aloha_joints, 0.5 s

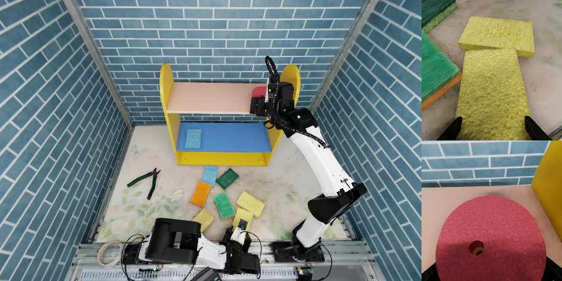R joints 24 101 120 -47 24 11, 468 -171 420, 91 -4 -42, -4 -100 1, 93. L joints -97 114 51 -4 -50 -61, 83 -74 14, 73 -35 -58, -43 -91 1, 64. Camera -118 59 894, 63 -1 -77, -1 -100 0
[-1.685, 1.995, 0.895, -0.062, -0.881, -1.065, 0.68, 0.421, 1.758, 2.102, -0.814, 0.422, 0.184, 0.99]

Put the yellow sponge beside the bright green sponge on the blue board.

[-1.704, 1.878, 0.937, -0.276, -0.892, -1.087, 0.42, 0.457, 1.733, 2.197, -0.960, 0.424, 0.188, 1.00]
